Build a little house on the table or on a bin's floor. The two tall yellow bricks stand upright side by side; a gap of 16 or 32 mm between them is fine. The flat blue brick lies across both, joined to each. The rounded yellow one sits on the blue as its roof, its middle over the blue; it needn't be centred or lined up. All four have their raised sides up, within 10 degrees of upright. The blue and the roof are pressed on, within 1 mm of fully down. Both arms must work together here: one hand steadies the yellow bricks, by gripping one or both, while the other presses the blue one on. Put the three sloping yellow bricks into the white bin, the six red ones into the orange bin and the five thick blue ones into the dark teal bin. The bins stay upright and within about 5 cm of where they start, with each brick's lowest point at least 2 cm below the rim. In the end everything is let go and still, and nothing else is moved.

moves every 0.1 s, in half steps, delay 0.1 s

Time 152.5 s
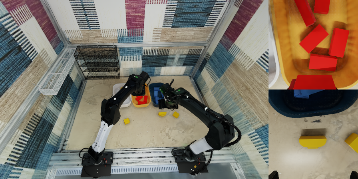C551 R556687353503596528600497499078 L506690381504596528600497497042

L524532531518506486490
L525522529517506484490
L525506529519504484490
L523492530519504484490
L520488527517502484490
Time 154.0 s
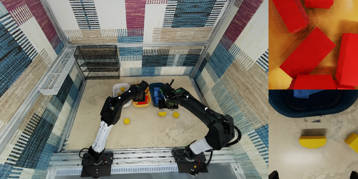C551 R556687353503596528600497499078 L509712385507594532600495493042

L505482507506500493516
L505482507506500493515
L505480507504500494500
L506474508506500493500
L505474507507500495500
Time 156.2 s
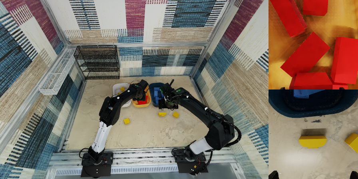C551 R556687353503596528600497499078 L510709386510593535599492492057

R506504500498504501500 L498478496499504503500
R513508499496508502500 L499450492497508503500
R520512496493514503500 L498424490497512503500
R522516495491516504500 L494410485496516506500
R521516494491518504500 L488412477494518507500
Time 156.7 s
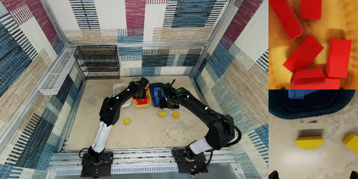C551 R558688353504596527600497495078 L511701386511593535599492489057

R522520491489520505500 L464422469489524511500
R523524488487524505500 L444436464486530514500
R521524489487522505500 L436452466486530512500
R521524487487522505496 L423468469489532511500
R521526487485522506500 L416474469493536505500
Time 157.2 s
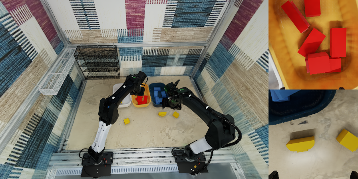C551 R563690353505597523599499483077 L504690384511596528597496476057

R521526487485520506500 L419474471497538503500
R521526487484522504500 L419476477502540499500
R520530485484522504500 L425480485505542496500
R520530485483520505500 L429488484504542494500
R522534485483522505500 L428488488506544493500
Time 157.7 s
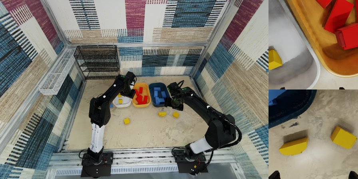C551 R568692353504598520595502470074 L486692379511598518591498458057

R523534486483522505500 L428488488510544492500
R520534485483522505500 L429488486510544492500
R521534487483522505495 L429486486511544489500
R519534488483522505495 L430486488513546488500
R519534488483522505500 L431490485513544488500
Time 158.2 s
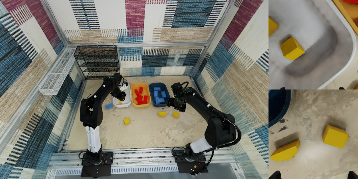C551 R574694353504599515591503458071 L469695377516598514580495440057

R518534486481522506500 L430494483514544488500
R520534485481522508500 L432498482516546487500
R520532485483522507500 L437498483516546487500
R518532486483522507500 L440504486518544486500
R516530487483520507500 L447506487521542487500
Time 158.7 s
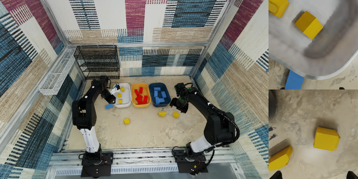C551 R579697352503599510584503446070 L451699375524596512565493424057

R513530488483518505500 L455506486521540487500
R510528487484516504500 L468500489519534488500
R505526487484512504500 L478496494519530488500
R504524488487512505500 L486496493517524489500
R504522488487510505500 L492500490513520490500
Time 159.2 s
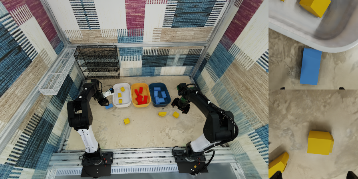C551 R582700352502600507578503438070 L440703374530594513550496414057

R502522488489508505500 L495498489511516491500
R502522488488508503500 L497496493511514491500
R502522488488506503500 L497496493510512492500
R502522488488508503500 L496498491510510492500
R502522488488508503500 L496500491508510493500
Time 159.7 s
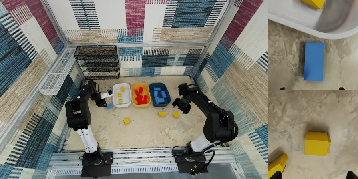C551 R583700352501600506576503435070 L437705374533593515543499410057

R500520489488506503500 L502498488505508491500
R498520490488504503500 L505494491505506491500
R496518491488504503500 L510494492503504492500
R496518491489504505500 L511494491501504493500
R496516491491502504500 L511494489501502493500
